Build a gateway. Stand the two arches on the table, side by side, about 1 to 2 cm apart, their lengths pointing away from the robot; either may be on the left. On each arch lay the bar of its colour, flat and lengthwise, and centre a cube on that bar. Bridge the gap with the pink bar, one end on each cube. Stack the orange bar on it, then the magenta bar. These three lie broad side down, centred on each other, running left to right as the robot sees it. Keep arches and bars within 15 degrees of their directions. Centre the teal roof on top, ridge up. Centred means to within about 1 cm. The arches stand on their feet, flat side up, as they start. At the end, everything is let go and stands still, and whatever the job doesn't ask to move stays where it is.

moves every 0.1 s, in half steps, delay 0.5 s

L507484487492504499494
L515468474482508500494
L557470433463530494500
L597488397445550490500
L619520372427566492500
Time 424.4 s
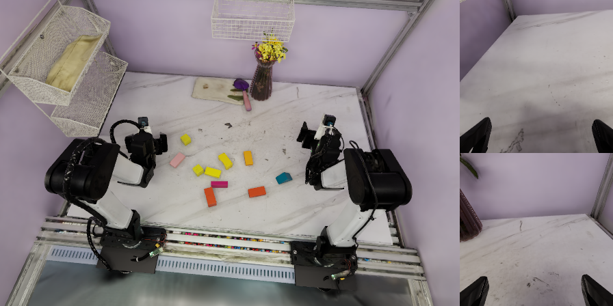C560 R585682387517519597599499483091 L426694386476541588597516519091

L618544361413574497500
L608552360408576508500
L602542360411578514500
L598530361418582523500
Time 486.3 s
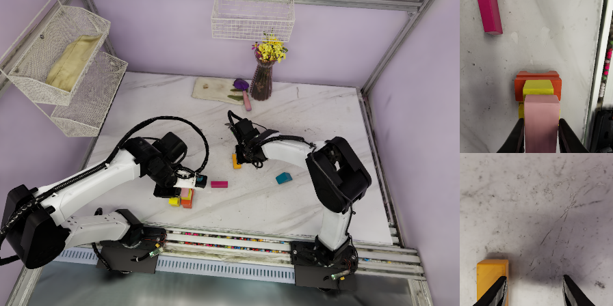C560 R521703366495592539599500514054 L465687324521598498490500401027

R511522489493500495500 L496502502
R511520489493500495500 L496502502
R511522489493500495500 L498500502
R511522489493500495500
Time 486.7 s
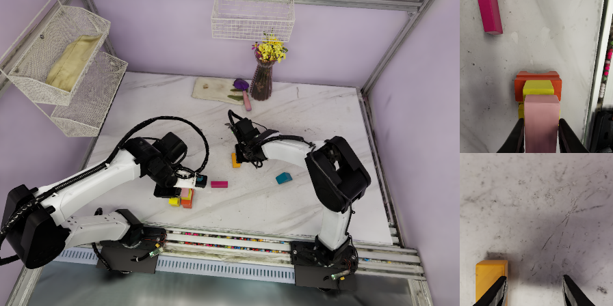C560 R521703367494591540599501514054 L465687324521598497490499400027

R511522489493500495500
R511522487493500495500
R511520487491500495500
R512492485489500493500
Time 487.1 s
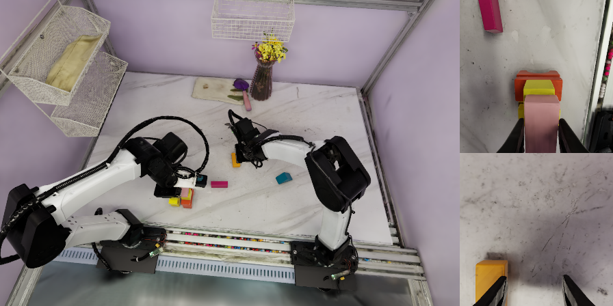C560 R521703367493591540599501514054 L465688324520598498491499400027

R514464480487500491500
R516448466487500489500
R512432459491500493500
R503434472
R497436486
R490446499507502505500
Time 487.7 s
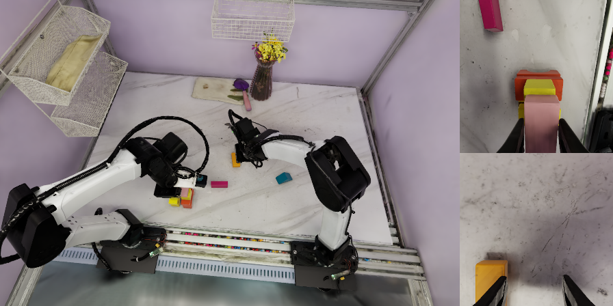C560 R521703367494592539599500514054 L465688324520598498491499400027

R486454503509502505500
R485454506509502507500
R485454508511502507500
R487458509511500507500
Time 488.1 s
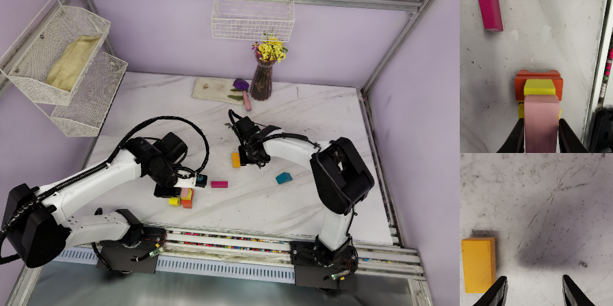C560 R525701362500595531599495514054 L465688324520598498491499400027

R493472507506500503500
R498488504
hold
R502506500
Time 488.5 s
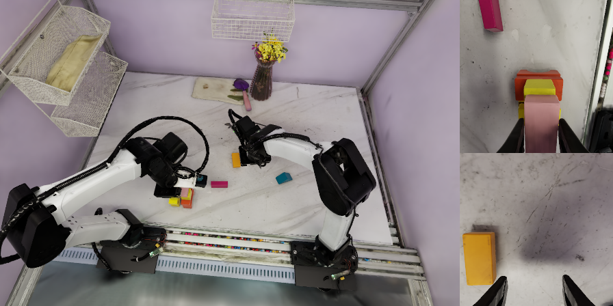C560 R524698361500595531599496514054 L465688324520598498491499400027

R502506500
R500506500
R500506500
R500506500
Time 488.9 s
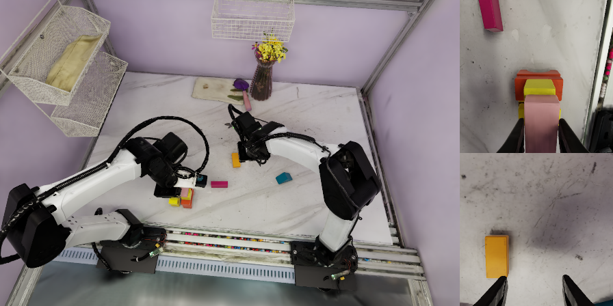C560 R523694362497594534599498514054 L465688324520598498491499400027

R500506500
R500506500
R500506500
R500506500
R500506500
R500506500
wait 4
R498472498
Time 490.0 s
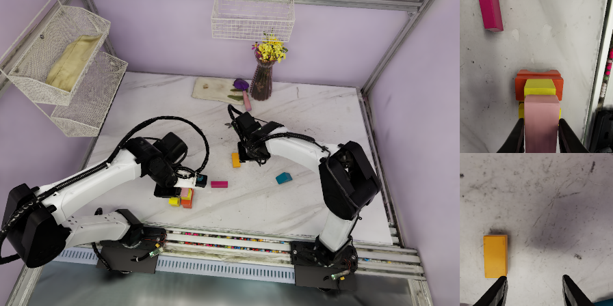C560 R523694362498594534599497514054 L465688324520598498491500400027

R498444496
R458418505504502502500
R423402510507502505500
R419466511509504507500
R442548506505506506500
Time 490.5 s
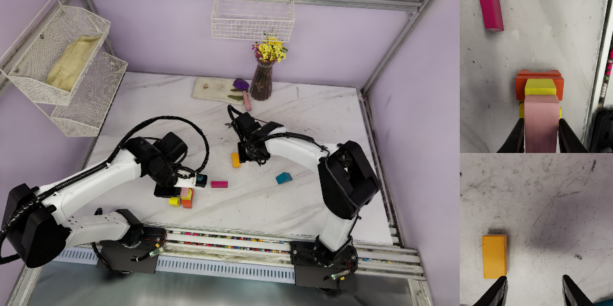C560 R523694362499594533599497514054 L465688325520598498491500400027

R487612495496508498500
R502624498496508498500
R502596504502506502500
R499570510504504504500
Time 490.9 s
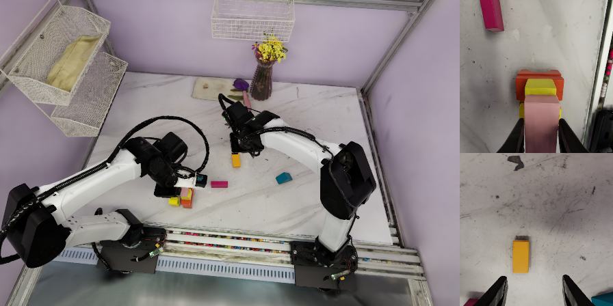C560 R513681365494592539599500515054 L465688325520598498491500400027

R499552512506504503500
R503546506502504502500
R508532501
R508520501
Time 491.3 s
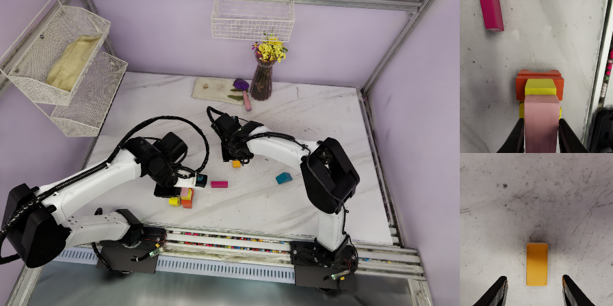C560 R509696363497593536599498514054 L465688325520598498491500400027

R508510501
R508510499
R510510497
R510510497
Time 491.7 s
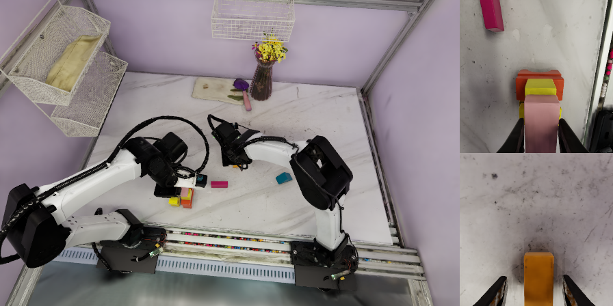C560 R509704364496593537599499513054 L465688325520598498491500400027

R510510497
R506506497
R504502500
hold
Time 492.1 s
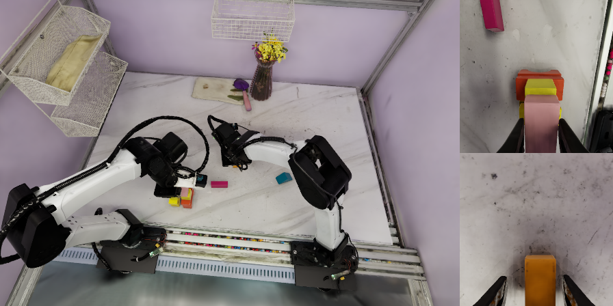C560 R509705364496592538599499513054 L465688325520598498491500400027

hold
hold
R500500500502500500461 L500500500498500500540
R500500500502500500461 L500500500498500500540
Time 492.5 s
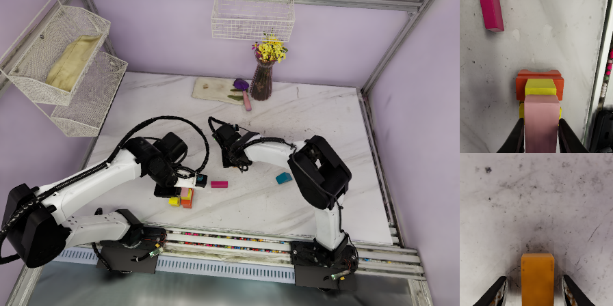C560 R509706364496593537599499512054 L465688325520598498491500400027

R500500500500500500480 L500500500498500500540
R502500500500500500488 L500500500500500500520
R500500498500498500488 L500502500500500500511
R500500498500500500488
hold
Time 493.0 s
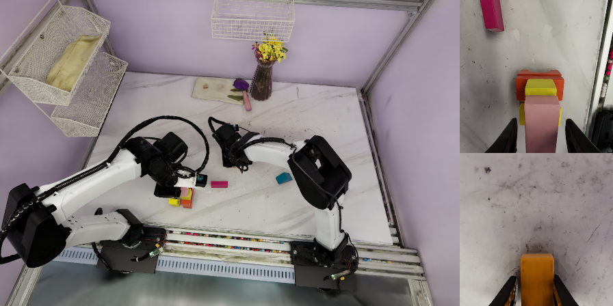C560 R509706364496593538599499512031 L465687325520598498491500400053

hold
hold
L492472501498496500500
L488444501496492500500
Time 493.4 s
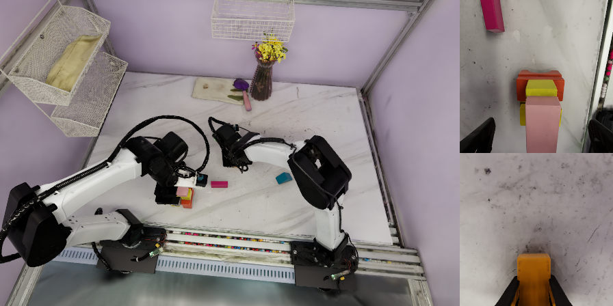C560 R509706364496592538599499512028 L465687325520598498491499400084

L469436531500460496500
L450446556501432492500
L433470566501410492500
L437478565501404492500
R501472492498496498490 L445480564505400489500
R500446486496494498490 L447478570509398489500
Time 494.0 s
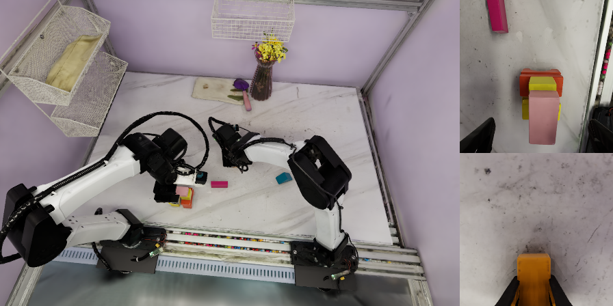C560 R509706364496592538599499512028 L465681327522598500496501400084

R467418457496468498490 L446478574513394493500
R431392435498444502490 L442478577515392494500
R393380419501418508490 L438478581518390496500
R379386406499402510490 L435478584520388498500
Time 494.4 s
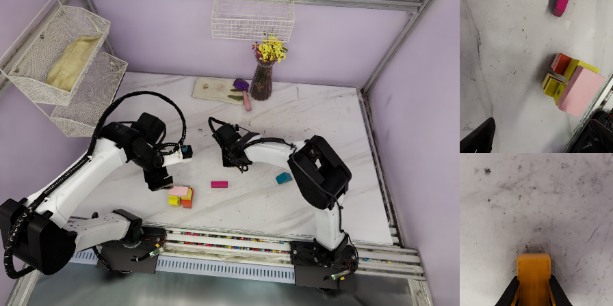C560 R509706364496592538599499512028 L455678336523597508537499407084

R387404404497396508490 L431478586522386500500
R395416403496392504490 L429478586522384502500
R397420401496390504490 L423478589521384504500
R395416399497388506490 L420476593523384506500
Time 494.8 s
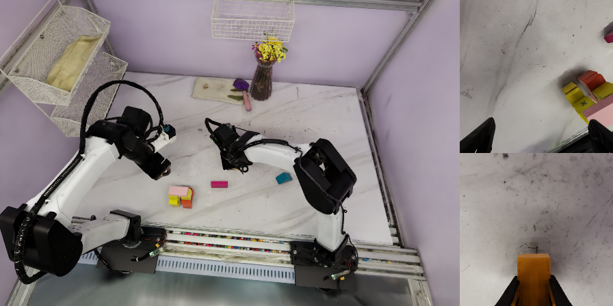C560 R506700357495594535597496525028 L447676345519596521578498437084

R390422393499390506490 L423476587521398506500
R387434389498392504490 L430478576519414506500
R403470402496412502490 L449480550517442504500
R425496420496430500490 L465484530515464504500
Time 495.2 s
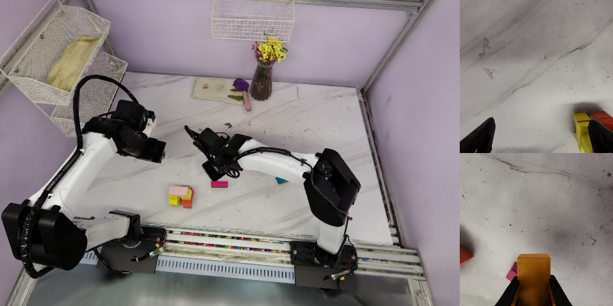C560 R491689343478594526574498568028 L439675355506595532599499485084

R460504448496456498490 L475488515511480505500
R477496470496472500490 L479488512509486507500
R482484484496484504490 L479488512509490507500
R482480486495488507490 L481488512509492507500
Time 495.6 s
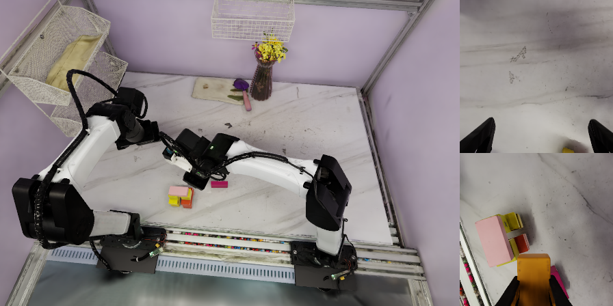C560 R472676328464592512526498597028 L430673367489593534594499533084

R482482486495490507490 L485490512507494505500
R482482486495490507490 L489490507507496505500
R485486490497492506490 L494492505
R491494491496494504490 L498494502
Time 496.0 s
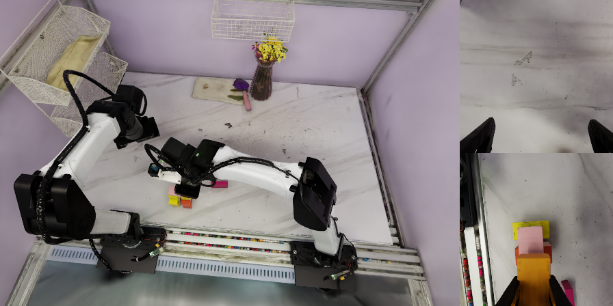C560 R469679324466594506512498599028 L429673367487593535592498538084

R497500492
R498502496
hold
hold
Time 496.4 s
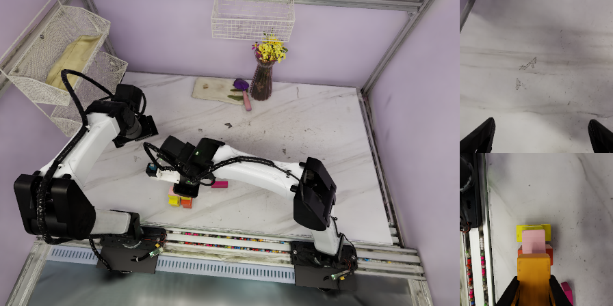C560 R468677323463593504509499600028 L427672369484591537591500541084

hold
hold
hold
R487508509
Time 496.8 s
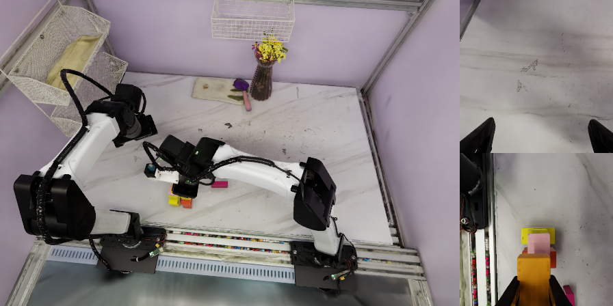C560 R467677322462593502507500600028 L427672369483591538591500541084

R472514517
R472524517
R481530512
R493524507
R495518507502502502490
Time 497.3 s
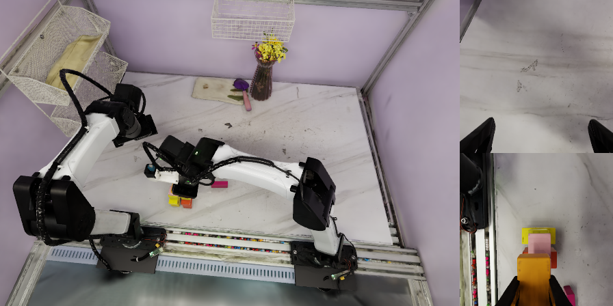C560 R467677322462593502506501600028 L427671369483591538591500541084

R500520504
R504522502
R504518502
R502512502
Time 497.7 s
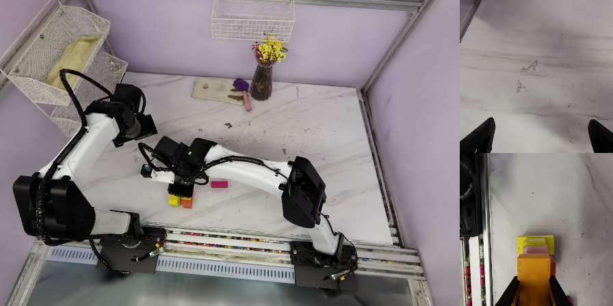C560 R463681324463593502506501600028 L427671369483591538591500541084

R502510502
R504510502
R504510502
R504506502
